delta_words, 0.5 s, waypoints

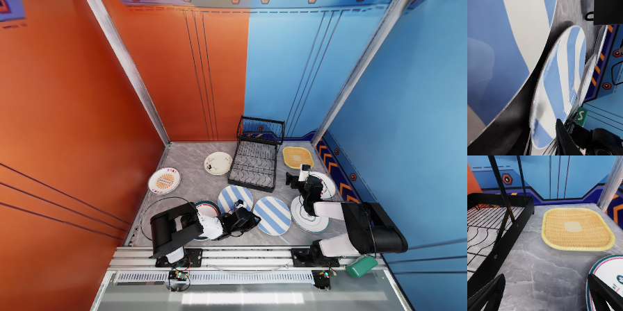R 361 698 446, 2 34 94, 100 2 -3, 95. L 119 772 212, 76 59 27, 55 -81 20, 28. Camera 795, 0 76 65, 100 0 0

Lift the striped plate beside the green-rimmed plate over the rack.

L right 1 down 5 away 3 ccw 1 tipleft 1
